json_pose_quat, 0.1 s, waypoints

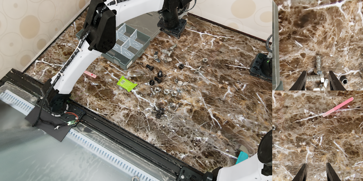R 416 -302 147, 41 0 -91, 1 -100 0, 32. L 505 42 81, 30 -18 -94, -15 -98 14, 37. Camera -93 -93 696, 40 22 -89, 48 -88 0
{"right": {"position": [0.416, -0.302, 0.147], "rotation": [0.001, 0.977, 0.004, 0.212], "gripper": 0.032}, "left": {"position": [0.505, 0.042, 0.081], "rotation": [0.081, 0.982, -0.066, 0.158], "gripper": 0.037}}

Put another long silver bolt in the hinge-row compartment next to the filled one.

{"right": {"position": [0.416, -0.303, 0.147], "rotation": [0.000, 0.977, 0.005, 0.211], "gripper": 0.031}, "left": {"position": [0.510, 0.037, 0.075], "rotation": [0.074, 0.981, -0.058, 0.168], "gripper": 0.038}}
